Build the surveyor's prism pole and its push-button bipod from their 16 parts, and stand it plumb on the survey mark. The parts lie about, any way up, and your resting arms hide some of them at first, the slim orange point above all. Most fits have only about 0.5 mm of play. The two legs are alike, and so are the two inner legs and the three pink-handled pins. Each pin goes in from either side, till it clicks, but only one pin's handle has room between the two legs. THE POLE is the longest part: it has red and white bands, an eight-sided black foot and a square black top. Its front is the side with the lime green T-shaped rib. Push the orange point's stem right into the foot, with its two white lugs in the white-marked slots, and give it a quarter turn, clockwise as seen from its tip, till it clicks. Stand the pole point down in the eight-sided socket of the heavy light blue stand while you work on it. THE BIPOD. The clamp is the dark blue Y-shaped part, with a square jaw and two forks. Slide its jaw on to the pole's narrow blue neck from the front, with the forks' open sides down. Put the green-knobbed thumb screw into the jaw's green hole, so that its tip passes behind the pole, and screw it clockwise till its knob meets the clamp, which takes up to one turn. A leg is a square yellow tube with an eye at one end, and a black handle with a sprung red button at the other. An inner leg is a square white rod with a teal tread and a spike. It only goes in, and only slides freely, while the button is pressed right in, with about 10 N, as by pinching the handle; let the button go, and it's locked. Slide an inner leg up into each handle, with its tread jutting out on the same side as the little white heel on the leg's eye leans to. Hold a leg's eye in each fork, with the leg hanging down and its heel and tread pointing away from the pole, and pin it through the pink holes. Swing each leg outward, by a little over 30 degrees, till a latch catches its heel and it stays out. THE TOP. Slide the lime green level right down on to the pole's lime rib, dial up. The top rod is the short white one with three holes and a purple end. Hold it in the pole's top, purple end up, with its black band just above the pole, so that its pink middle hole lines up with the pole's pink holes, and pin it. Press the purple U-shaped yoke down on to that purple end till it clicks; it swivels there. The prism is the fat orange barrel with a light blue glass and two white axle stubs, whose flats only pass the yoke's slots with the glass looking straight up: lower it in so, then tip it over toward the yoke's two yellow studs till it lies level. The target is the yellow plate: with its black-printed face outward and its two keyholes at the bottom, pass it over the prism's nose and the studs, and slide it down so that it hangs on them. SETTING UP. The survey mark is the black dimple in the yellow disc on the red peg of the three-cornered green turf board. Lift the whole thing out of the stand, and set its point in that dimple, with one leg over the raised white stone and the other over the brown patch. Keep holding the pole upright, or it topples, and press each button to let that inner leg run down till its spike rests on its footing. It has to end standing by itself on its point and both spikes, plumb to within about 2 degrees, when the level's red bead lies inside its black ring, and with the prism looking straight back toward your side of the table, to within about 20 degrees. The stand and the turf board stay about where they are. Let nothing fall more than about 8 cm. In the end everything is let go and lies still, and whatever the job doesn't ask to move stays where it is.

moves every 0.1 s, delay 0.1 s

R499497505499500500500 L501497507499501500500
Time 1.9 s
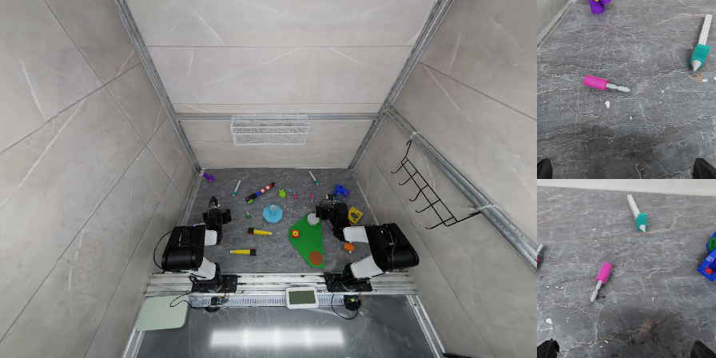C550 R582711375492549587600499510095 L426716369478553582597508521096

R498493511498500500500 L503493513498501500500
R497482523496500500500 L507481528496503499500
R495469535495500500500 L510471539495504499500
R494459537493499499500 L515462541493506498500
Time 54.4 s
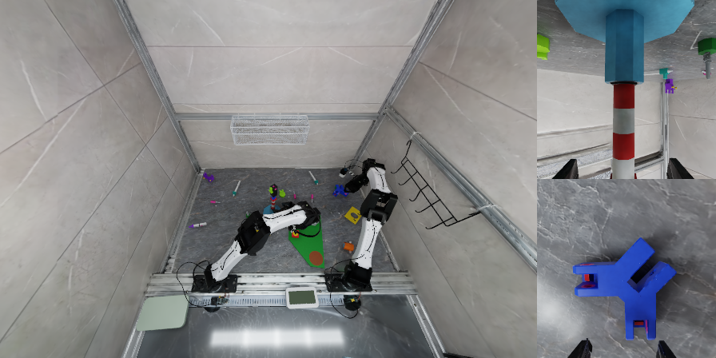C550 R625712405478595520574503567048 L512694363448549570420500441061

R512500499499499497500
R513500501499499496500
R513501500499499496500
R510500498499500497500
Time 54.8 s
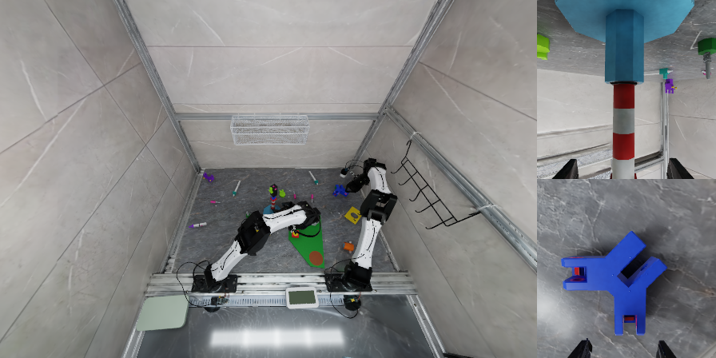C550 R628713406480596520572500569048 L512694363448549570420500441061

R507500497
R506499497
R506499497
R505499497
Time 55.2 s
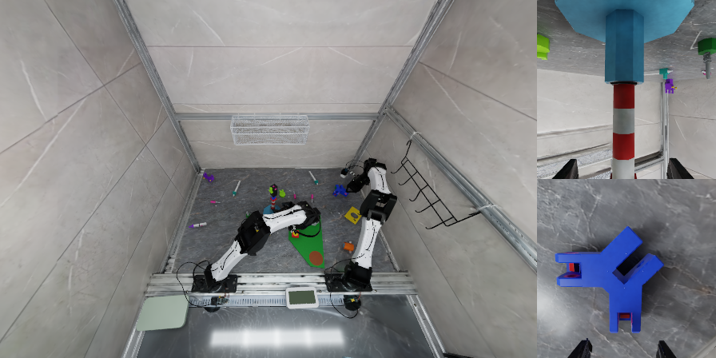C550 R629713406481596520571499570048 L512694363448549570420500441061

R505499497
R504499498
R503498498
R501498499
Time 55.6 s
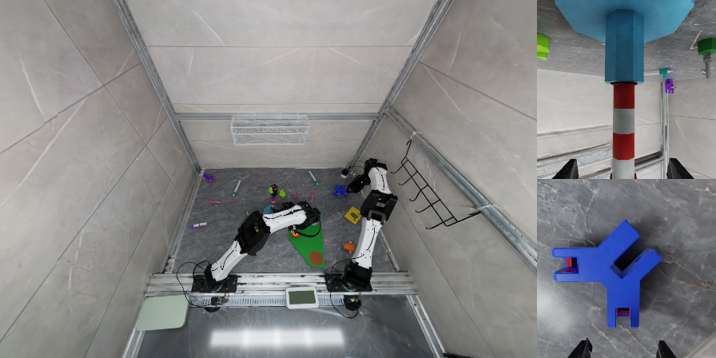C550 R630713405482597519572500570048 L512694363448549570420500441061

R500498501
R500498501
R500498501
hold
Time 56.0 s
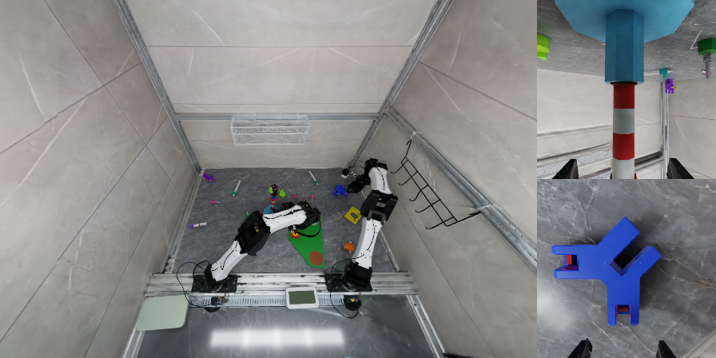C550 R630713405482597519572499570048 L512694363448549570420500441061

hold
R499507502
R499515502
R497523502
R496527503
R497522506
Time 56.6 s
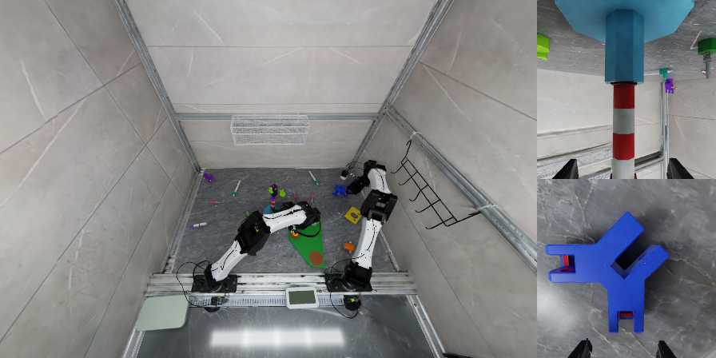C550 R630718404482597517572502569048 L512694363448549570420500441061

R498515507
R498516505
R497516503
R497517503
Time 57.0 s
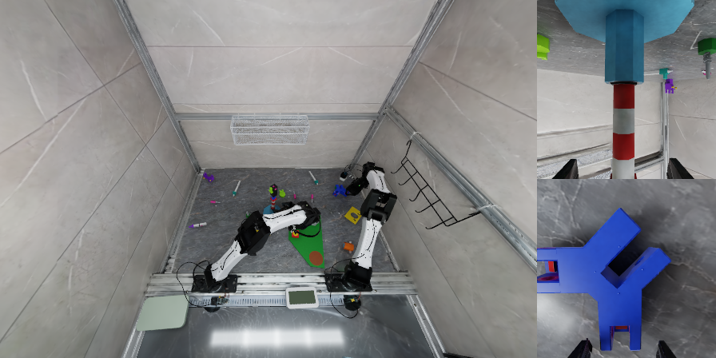C550 R630721405482597519573500569048 L512694363448549570420500441061

R497516503
R496517502
R495519501
R495518500
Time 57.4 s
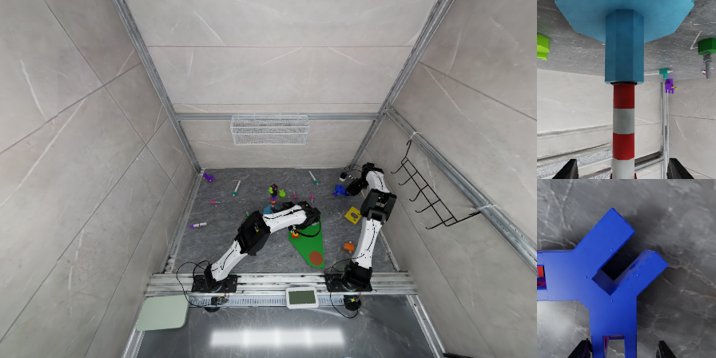C550 R631723406483596520573499568048 L512694363448549570420500441061

R495516500
R494513500
R495511499
R494510499
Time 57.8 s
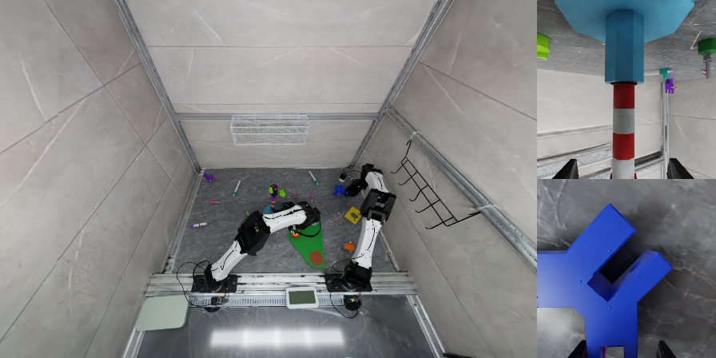C550 R631724406483596520573499568048 L512694363448549570420500441061

R494510499
R495508499
R496505501
R498503500
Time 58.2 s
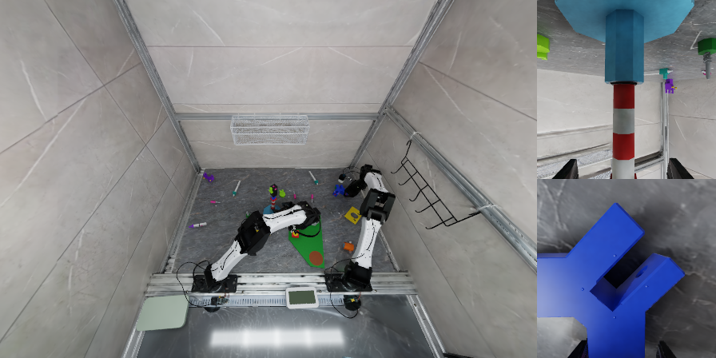C550 R630726406483597519573500569048 L512694363448549570420500441061

hold
hold
hold
R500500499499501500460
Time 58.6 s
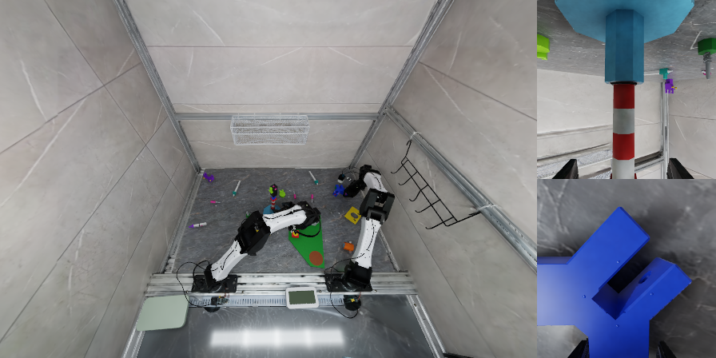C550 R629727406482597519572500569048 L512694363448549570420500441061

R500500499499501500460
R500500499499501500471
R500500499500501500473
R500500499500500500473
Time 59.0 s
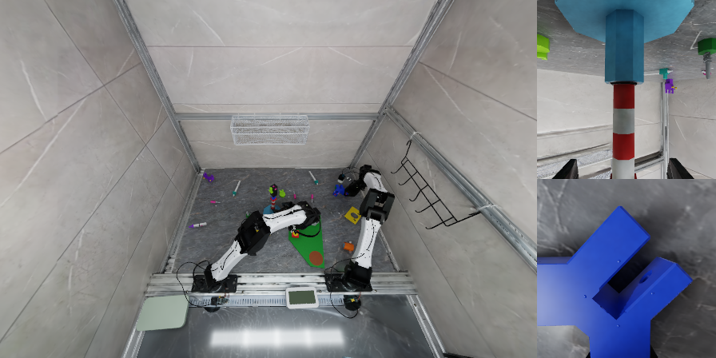C550 R629727406482597519573500569028 L512694363448549570420500441061

R500500500500500500473
L501499499500499497500
R500500500 L501497498501498495500
L502494496502494489494
L503491494503491484495
R500494501 L504487492504489479500
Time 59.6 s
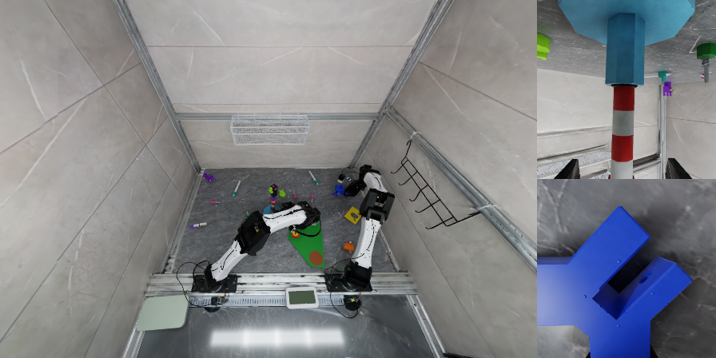C550 R629727406482597519573500569028 L512695362448551569422505438056

R500489500 L504482491505488477500
R499477501 L504480490505487475500
R498465502 L505474489505486473500
R491460504504500500490 L505470489505485472500
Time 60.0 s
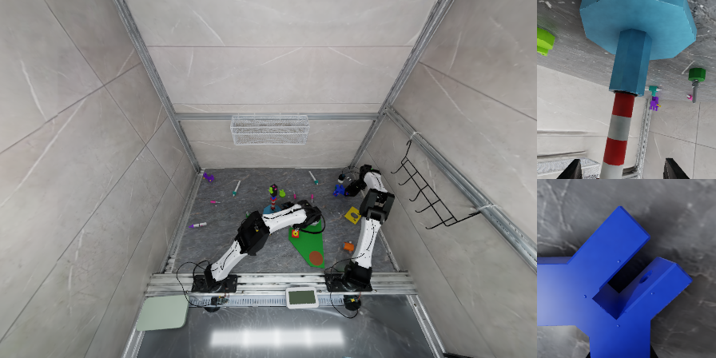C550 R629725406482597518573501568028 L513696360450557565431519430056

R483461503506500501490 L505468488505485472500
R470464501510500503490 L504469488505485473500
R461457505515500503490 L504471487505485473500
R469453513518500502490 L503474490504488479500
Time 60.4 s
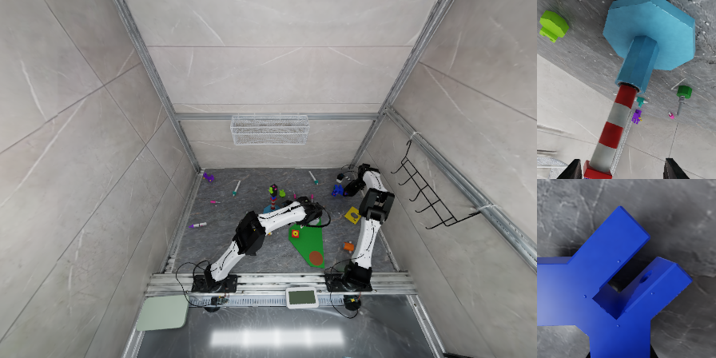C550 R622723401481597514574505567028 L514691358455566560450537422056

R468450522522501503490 L504475491503489480500
R466454522523501505490 L504475491503490481500
R462459516522501506490 L504475491503490480500
R456457517523500508490 L503474491503489480500
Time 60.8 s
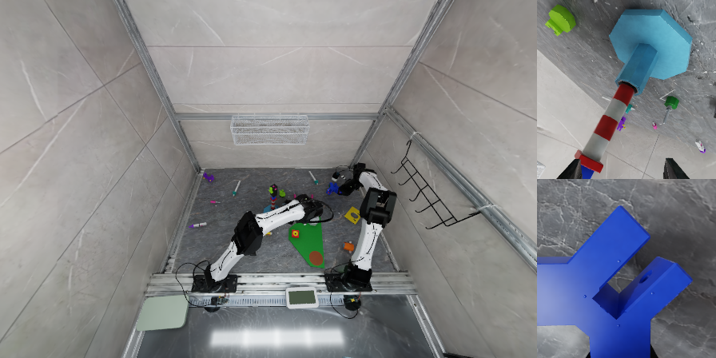C550 R613718402480595524575499566028 L515689356458570557462544419056

R455453521524500508490 L504472491503489480500
R454451522525500509490 L504472491503489480500
R468454522522500507490 L503475493503491484500
R467455520522500509490 L502475492503491483500
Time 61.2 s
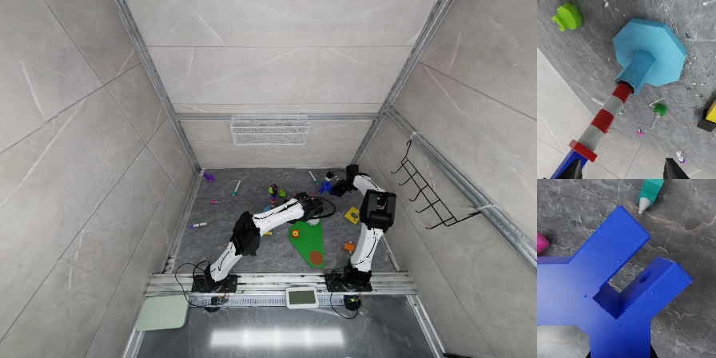C550 R599714402475590534575496566028 L516687354462575555477549416056

R465454519522499510490 L503475493503491482500
R457453516522498511490 L503474492503489481500
R464454517520498509490 L503475494502492484500
R462451519521497510490 L504476494502491484500
